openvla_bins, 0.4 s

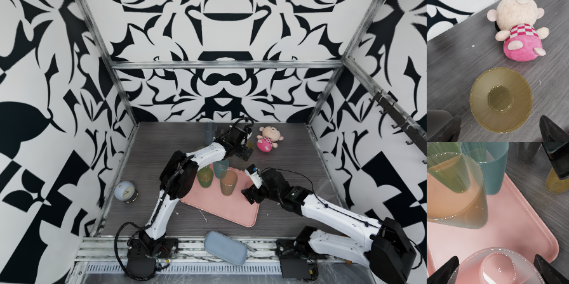R 165 199 838, -46 3 89, 76 -50 41, 81. L 155 33 989, 46 3 88, 75 52 -41, 90. Camera 896, 0 -63 -78

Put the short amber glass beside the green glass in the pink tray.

128 128 128 128 128 128 208 149 119 153 128 128 128 255
